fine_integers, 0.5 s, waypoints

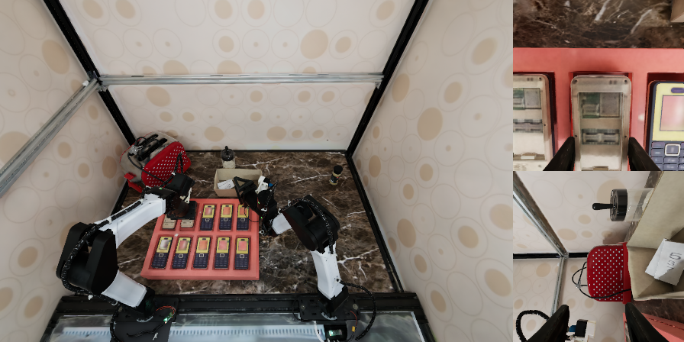R 427 14 141, 77 64 0, -1 1 -100, 56. L 321 211 83, 31 -1 -95, -1 -100 1, 47. Camera -129 -55 885, 64 -1 -77, -1 -100 0
42655,1426,14085,-14533,6904,-6762,5556,32075,21133,8263,30950,-101,4991,4725

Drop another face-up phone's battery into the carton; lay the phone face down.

42592,1383,13943,-14568,6918,-6754,5606,31868,21204,7222,31158,-141,4443,5902
